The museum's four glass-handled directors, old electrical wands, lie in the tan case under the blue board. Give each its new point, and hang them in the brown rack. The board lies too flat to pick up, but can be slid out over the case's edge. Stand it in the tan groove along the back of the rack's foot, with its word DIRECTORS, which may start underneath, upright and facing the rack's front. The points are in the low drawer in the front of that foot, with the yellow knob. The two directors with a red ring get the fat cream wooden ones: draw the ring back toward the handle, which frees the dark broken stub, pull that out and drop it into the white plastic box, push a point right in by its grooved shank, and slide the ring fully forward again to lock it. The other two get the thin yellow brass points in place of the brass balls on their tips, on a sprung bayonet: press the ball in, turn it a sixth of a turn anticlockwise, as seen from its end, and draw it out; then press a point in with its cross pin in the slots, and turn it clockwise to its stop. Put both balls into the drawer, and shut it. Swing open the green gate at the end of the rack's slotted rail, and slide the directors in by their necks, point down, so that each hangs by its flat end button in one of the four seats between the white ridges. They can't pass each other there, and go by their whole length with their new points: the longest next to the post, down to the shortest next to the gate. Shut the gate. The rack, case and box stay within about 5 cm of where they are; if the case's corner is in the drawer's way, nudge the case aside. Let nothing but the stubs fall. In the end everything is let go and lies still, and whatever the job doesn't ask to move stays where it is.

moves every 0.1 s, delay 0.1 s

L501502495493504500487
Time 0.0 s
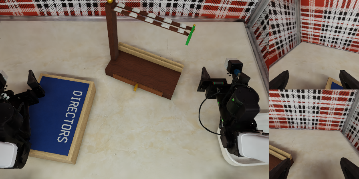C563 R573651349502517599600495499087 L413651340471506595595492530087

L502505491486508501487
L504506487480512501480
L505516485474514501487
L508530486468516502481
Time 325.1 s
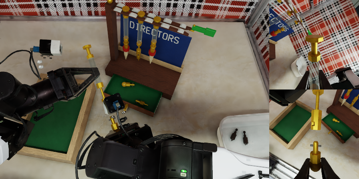C563 R494630289467573560590504544019 L483613320591493541510409460014

R512509518493492496500
R511506528491489495500
R506504529491487496500
R502504528490484496500
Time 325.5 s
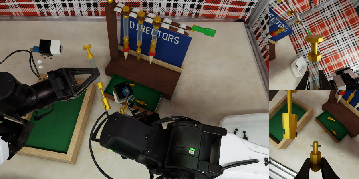C563 R500632297471578556590501544019 L483613320591493541510409460014

R498502528490481496500
R496500528490481496500
R496505530490480495500
R497510529489479494500
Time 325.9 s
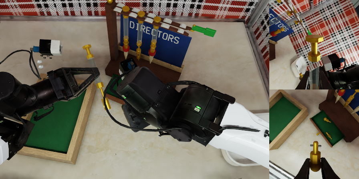C563 R504633309471584546586501552019 L483613320591492541510409460014

R497510525489481495500
R497513526489480495500
R497515526489479495500
R496514520491482497500
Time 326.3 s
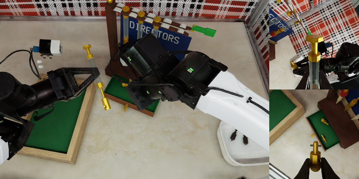C563 R507637321473590535579499562019 L483613320591492541510409460014

R495521519492482497500
R493525519492481497500
R490520516493484498500
R489526517494484499500
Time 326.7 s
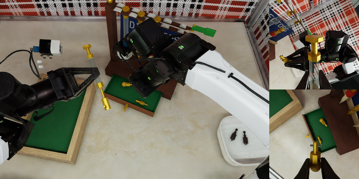C563 R508644330476594524569499572018 L483613320591492541510409460014

R489531514494484499500
R488528512495485500500
R485533514497486501500
R482535514498486502500
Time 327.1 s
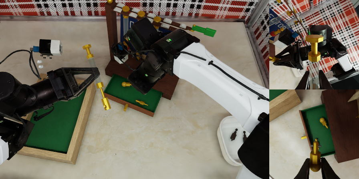C563 R507654334478596517561500580018 L483613320591492541510409460014

R481534513498487503500
R483542512497487502500
R484547510497487501500
R487538507497489502500
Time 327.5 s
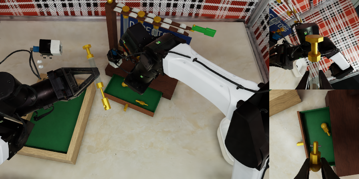C563 R504662337478596515553499585018 L483613320591492541510409460014

R488537504497491502500
R489534503497492503500
R490527502497494503500
R492529500497495503500
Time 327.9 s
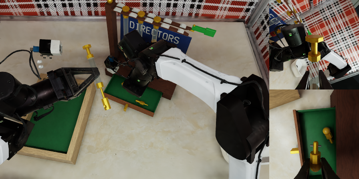C563 R502672339478597514547498588018 L483613320591492541510409460014

R493528499497497503500
R494528498496497503500
R494526499496497503500
R493522498496497503500
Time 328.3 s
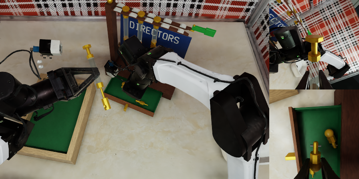C563 R502678340478597514546497589018 L483613320591492541510409460014

R494520497496498503500
R494519497496498503500
R495520496496498503500
R495520496495498502500
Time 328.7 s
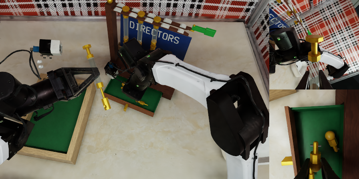C563 R502680340477596515546497589018 L483613320591492541510409460014

R495520496495498502500
R495520496495498502500
R495517496495498503500
R496515495495498503500
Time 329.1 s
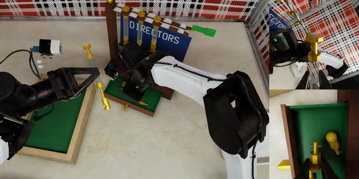C563 R502682340478596515546497589018 L483613320591492541510409460014

R496514495495498502500
R496513495495498502500
R496513495495498502514
R496513495495498502511
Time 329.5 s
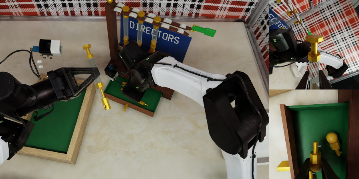C563 R502683340477596514545498589023 L483613320591492541510409460014

R497511495496498502507
R498506497497499501500
R499502498
hold
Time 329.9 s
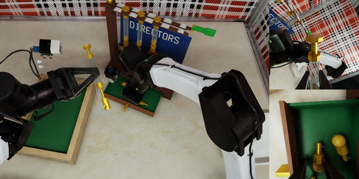C563 R501686339475596511544501590030 L483613320591492541510409460014

hold
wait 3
R504489498
R507478497
R515474493501499501500
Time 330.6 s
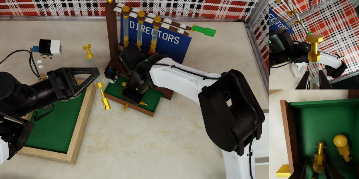C563 R501686338476597510544502590030 L483613320591492541510409460014

R520469491502499502500
R524470488504498503500
R523475488504498504500
R519483489504497504500
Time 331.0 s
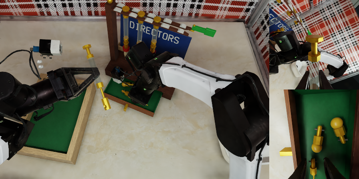C563 R509681335476597509544503590030 L483613320591492541510409460014

R510487494504498503500
R507487497505498503495
R505486498505498504495
R506485497505498504500
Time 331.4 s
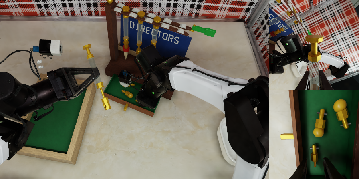C563 R513682332475597508543503590027 L483613320591492541510409460014

R506484499505499504500
R505485499505499504500
R505486498505499504500
R506486498505499503500
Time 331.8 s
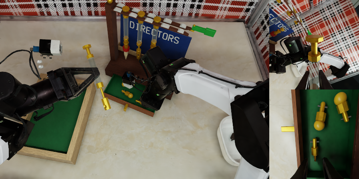C563 R516681331474596509542503591026 L483613320591492541510409460014

R504486499505499503500
R501486501504499503500
R499486502504499503500
R498487502504499503500
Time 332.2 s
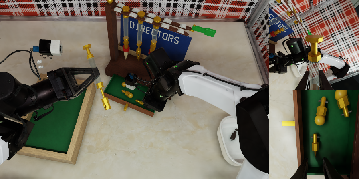C563 R517681330473596509541503591026 L483613320591492541510409460014

R498487502504500502500
R498487502504500502500
R499489501503500502500
R499493500
